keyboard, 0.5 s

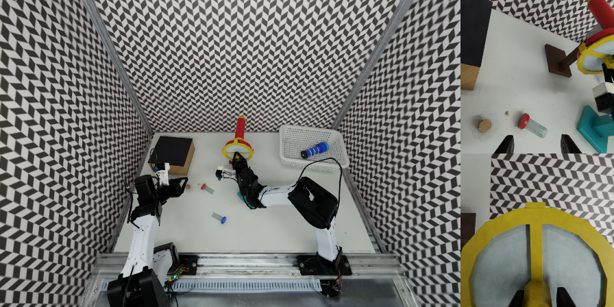R 31 711 544, -18 4 98, -15 -99 1, 27. L -210 711 415, 45 42 79, 83 -52 -20, 41. Camera 881, 0 79 62, 100 0 0

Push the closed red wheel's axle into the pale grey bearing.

R> a1 r3 w1 i1 j1 z30
